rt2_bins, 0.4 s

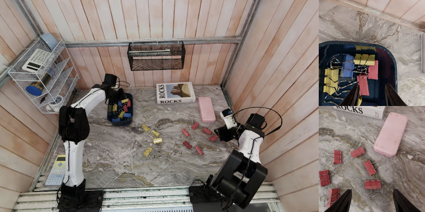R 280 -403 134, 66 25 -71, 34 -94 -2, 62. L 565 160 99, 53 -21 -82, 11 -94 31, 37. Camera -142 -72 857, 64 -1 -77, -4 -100 -2

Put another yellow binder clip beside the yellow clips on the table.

0 128 128 128 128 128 128 77 135 132 127 134 128 125 148
